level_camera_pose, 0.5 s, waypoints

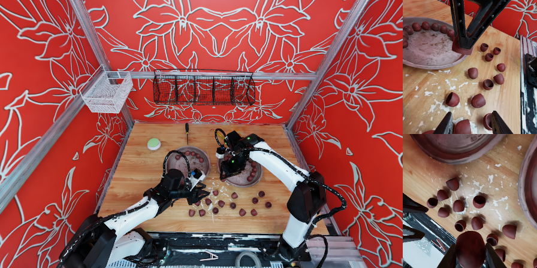R 113 707 359, -38 91 -14, 81 40 43, 28. L 22 732 304, 89 41 22, 35 -29 -89, 43. Camera 861, 0 75 66, 100 -1 0
R528677340462591486581540543028 L506683326589541522535471411043

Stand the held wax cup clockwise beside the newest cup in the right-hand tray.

R553688349485599493544514589023 L494688315555580525573470438042
